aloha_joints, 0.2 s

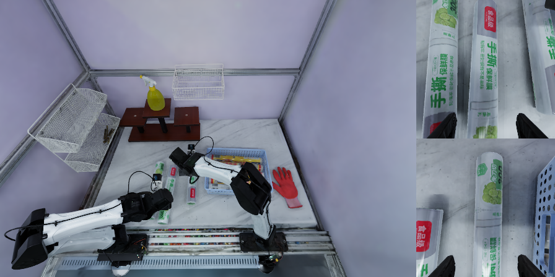R joints 52 111 84 -40 21 47, 318 16 101, 49 7 -87, 3 -100 -6, 62. L joints -63 61 35 -41 -30 -57, 177 139 101, 59 -7 -81, -4 -100 6, 62. Camera -119 -71 884, 63 0 -78, -1 -100 -1
[-1.098, 1.067, 0.614, -0.724, -0.526, -0.988, 0.70, 0.914, 1.931, 1.458, -0.696, 0.361, 0.824, 0.70]

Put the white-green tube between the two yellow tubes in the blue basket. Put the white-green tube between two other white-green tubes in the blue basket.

[-1.072, 1.112, 0.561, -0.650, -0.446, -0.982, 0.70, 0.896, 1.995, 1.469, -0.690, 0.304, 0.834, 0.71]
